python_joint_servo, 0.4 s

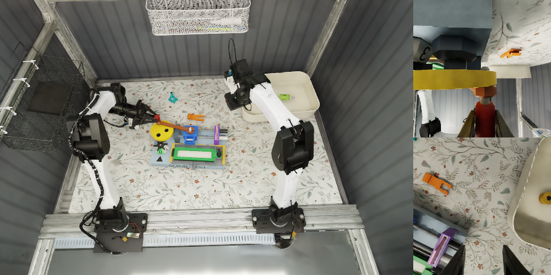R joints 18 108 101 -58 0 -4, 431 -157 182, 40 15 -90, 38 -93 1, 43. L joints 3 124 99 -69 58 -85, 411 181 122, 0 -85 -53, 100 -1 1, 19. Camera -182 -48 959, 50 1 -86, -3 -100 -3
right.servo_j([0.322, 1.878, 1.762, -1.004, -0.007, -0.065])
right.gripper.move(0.043)
left.servo_j([0.051, 2.160, 1.725, -1.198, 1.012, -1.480])
left.gripper.move(0.019)

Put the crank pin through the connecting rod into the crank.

left.servo_j([0.051, 2.182, 1.720, -1.191, 0.996, -1.480])
left.gripper.move(0.000)
